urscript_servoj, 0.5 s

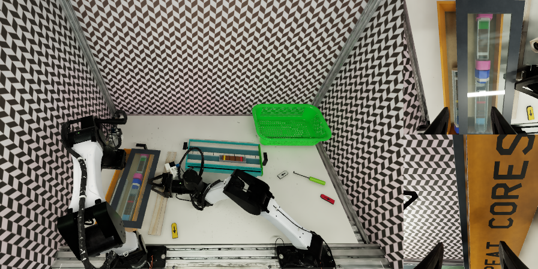R joints 59 148 86 62 -26 89, 257 284 78, 7 100 -1, 0 0 -100, 58. L joints 21 81 81 -75 7 24, 274 391 215, 26 -1 -96, -7 -100 -1, 44. Camera -129 80 883, 63 -1 -77, -1 -100 1
servoj([1.0328, 2.5814, 1.5050, 1.0782, -0.4536, 1.5580]) # right
rq_move(97) # right
servoj([0.3724, 1.4149, 1.4170, -1.3129, 0.1233, 0.4197]) # left
rq_move(133) # left

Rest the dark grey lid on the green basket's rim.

servoj([1.0347, 2.5795, 1.5114, 1.0666, -0.4407, 1.5579]) # right
rq_move(99) # right
rq_move(132) # left
